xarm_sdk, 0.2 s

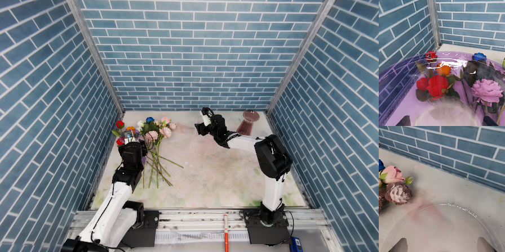R 492 -17 161, 79 46 -40, 50 -86 0, 68. L 302 346 223, 87 37 -32, 36 -93 -7, 69. Camera -145 73 876, 65 -2 -76, -1 -100 1
right.set_servo_cartesian([491.9, -16.8, 161.4, 179.5, -66.2, 30.6])
right.set_gripper_position(624)
left.set_servo_cartesian([301.7, 346.1, 223.4, -167.6, -70.8, 9.6])
left.set_gripper_position(632)

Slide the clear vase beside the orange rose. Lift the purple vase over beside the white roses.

right.set_servo_cartesian([492.8, -8.9, 155.9, 179.8, -67.4, 31.3])
right.set_gripper_position(242)
left.set_servo_cartesian([302.4, 387.4, 262.4, -181.7, -79.9, 31.0])
left.set_gripper_position(250)
